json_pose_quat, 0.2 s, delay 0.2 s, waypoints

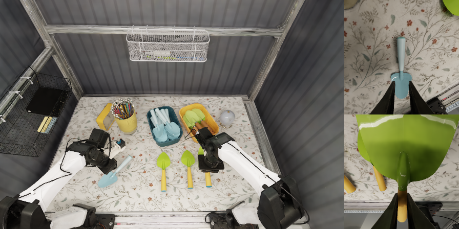R 197 -205 100, 0 0 -100, -1 -100 0, 19. L 224 234 90, 18 -16 -97, -64 -77 1, 29. Camera -106 -40 893, 62 -1 -79, -1 -100 0
{"right": {"position": [0.197, -0.205, 0.100], "rotation": [0.002, -1.000, 0.007, 0.001], "gripper": 0.019}, "left": {"position": [0.224, 0.234, 0.090], "rotation": [0.046, 0.933, -0.339, 0.112], "gripper": 0.029}}

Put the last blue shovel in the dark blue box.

{"right": {"position": [0.197, -0.204, 0.100], "rotation": [0.002, -1.000, 0.005, 0.001], "gripper": 0.000}, "left": {"position": [0.242, 0.227, 0.077], "rotation": [0.054, 0.922, -0.341, 0.175]}}
